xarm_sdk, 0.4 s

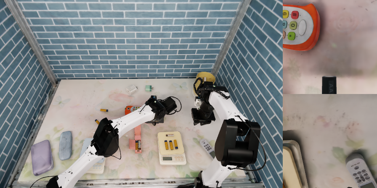R 296 -340 132, 2 1 -100, -6 -100 -1, 30. L 377 -108 67, 48 9 -87, 2 -100 -9, 13. Camera -143 -31 866, 66 -2 -75, -3 -100 1
right.set_servo_cartesian([296.5, -339.8, 132.1, -179.3, -1.1, -3.2])
right.set_gripper_position(272)
left.set_servo_cartesian([376.7, -108.0, 66.6, -173.9, -28.7, -1.6])
left.set_gripper_position(119)

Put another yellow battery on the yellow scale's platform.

right.set_servo_cartesian([301.4, -282.2, 132.6, -178.1, -5.0, 0.0])
right.set_gripper_position(275)
left.set_servo_cartesian([366.8, -73.6, 142.4, -178.0, -33.0, -2.9])
left.set_gripper_position(0)
